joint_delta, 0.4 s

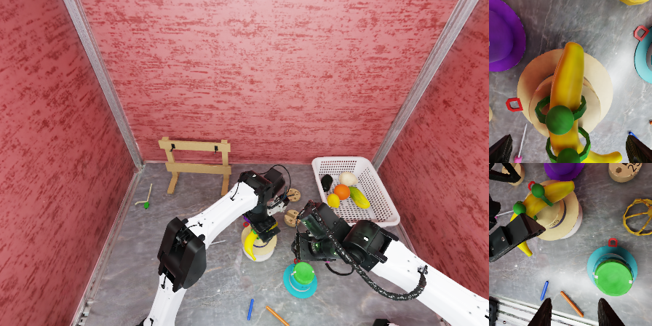R joints 47 73 73 -63 4 43, 214 -95 222, 37 28 -89, 10 -96 -26, 35. L joints -41 121 115 -78 3 14, 316 14 147, 4 -11 -99, -83 -56 2, 91. Camera -97 72 888, 69 0 -72, 1 -100 2

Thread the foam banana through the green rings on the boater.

R500500499499500500501 L496514510498483503500
